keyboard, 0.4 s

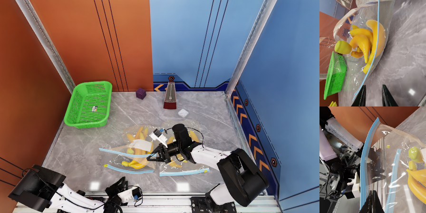R -50 712 296, -94 17 -31, -10 72 69, 2. L -172 810 224, 20 42 88, 35 81 -47, 24. Camera 880, 0 76 65, 100 0 0

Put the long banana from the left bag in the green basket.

R> d1 r3 w4 k3 j1 x2 L> a3 w7 i1 q1 l1 x1
